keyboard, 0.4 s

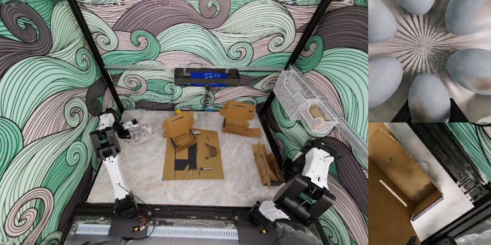R 499 734 285, -1 100 0, 74 0 -68, 39. L -400 853 621, 24 96 15, 55 0 -84, 42. Camera 882, -1 76 65, 100 1 0

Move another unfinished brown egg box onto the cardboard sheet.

R> a1 f7 e6 L> r16 s1 i1 x6
